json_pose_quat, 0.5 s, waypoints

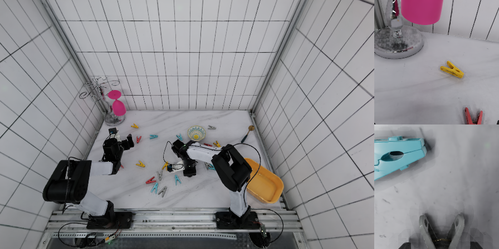R 243 -73 19, 0 -1 -100, 99 12 -1, 49. L 412 321 118, 94 14 -31, 17 -98 8, 92. Camera -134 -63 887, 64 0 -77, 0 -100 0
{"right": {"position": [0.243, -0.073, 0.019], "rotation": [0.001, 0.662, 0.750, -0.005], "gripper": 0.049}, "left": {"position": [0.412, 0.321, 0.118], "rotation": [0.020, -0.805, -0.092, -0.586], "gripper": 0.092}}

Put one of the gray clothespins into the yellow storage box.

{"right": {"position": [0.243, -0.073, 0.018], "rotation": [0.002, 0.662, 0.750, -0.004], "gripper": 0.005}}
